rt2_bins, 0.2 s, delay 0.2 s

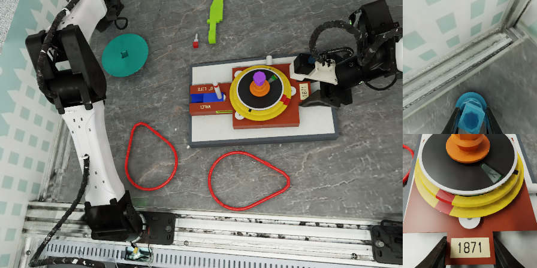R 318 -85 51, -3 71 -70, 100 3 -1, 50. L 584 485 36, 37 57 -73, 83 -55 -2, 25. Camera -1 3 712, 31 21 -93, 7 -98 -20

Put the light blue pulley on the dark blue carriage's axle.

0 128 128 128 128 128 128 229 128 128 128 128 128 128 255
